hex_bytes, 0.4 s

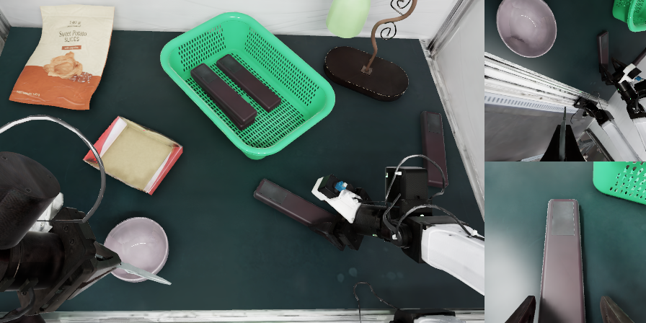R 197 699 253, -63 69 36, 49 -1 87, 63. L -143 469 102, 49 85 18, 67 -50 55, 4. Camera 728, 4 88 47, 100 -5 0

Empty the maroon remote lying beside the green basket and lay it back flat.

7FA8018037F68008074B7800800800800800800FFF
